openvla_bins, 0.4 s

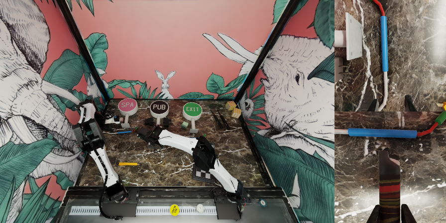R -62 220 897, 3 35 94, 100 0 -3, 23. L -389 117 940, 33 59 74, 10 76 -65, 29. Camera 892, 1 -64 -77

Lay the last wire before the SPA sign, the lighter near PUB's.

128 128 128 128 128 128 50 128 127 127 127 128 129 78
